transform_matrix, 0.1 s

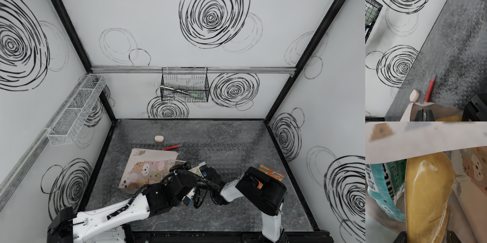R 261 85 104, 28 94 -17, 0 18 98, 38. L 255 40 252, 88 -28 -39, -48 -49 -73, 3. Camera -75 64 892, 67 0 -74, 0 -100 1
right matrix: -0.960 -0.004 0.282 0.261 0.276 0.180 0.944 0.085 -0.054 0.984 -0.172 0.104; gripper: 0.038
left matrix: -0.012 -0.478 0.878 0.255 -0.830 -0.486 -0.276 0.040 0.558 -0.732 -0.391 0.252; gripper: 0.003

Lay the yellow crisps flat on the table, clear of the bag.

right matrix: -0.960 -0.010 0.278 0.261 0.272 0.185 0.944 0.085 -0.061 0.983 -0.175 0.103; gripper: 0.039
left matrix: -0.009 -0.470 0.883 0.256 -0.827 -0.492 -0.271 0.041 0.562 -0.733 -0.384 0.254; gripper: 0.000
